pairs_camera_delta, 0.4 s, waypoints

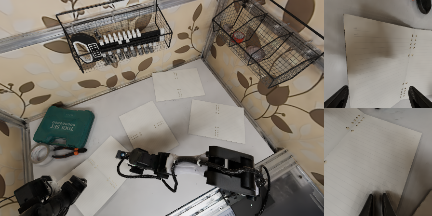R -158 246 715, -72 15 68, 23 -87 44, 13. L -343 333 602, -1 18 98, 57 -81 16, 89. Camera 766, 1 -44 -90

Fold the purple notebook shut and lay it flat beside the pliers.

R: position x=+8 y=+9 z=+10 rotation rx=-0.9 ry=+2.3 rz=-1.4 grip=-1 | L: position x=+34 y=-50 z=-34 rotation rx=+5.9 ry=+6.3 rz=-0.4 grip=-37
